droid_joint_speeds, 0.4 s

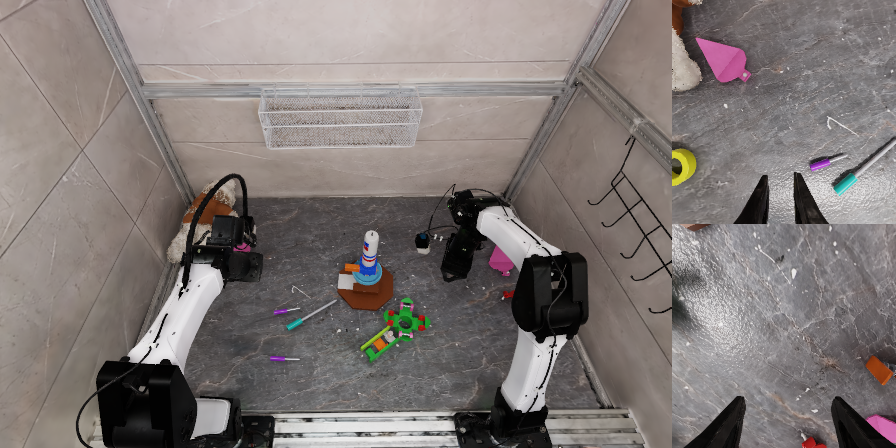R joints 7 114 93 -70 -3 -60, 377 -256 100, 0 5 -100, 92 -40 -2, 64. L joints -4 78 64 -47 0 2, 338 281 176, 49 -4 -87, -11 -99 -2, 18. Camera -122 67 897, 64 -1 -77, -1 -100 0

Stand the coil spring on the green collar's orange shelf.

[-0.29, 0.32, 0.41, 0.01, -0.14, 0.08, 0.27, 0.00, 0.00, 0.00, 0.00, 0.00, 0.00, 0.80]
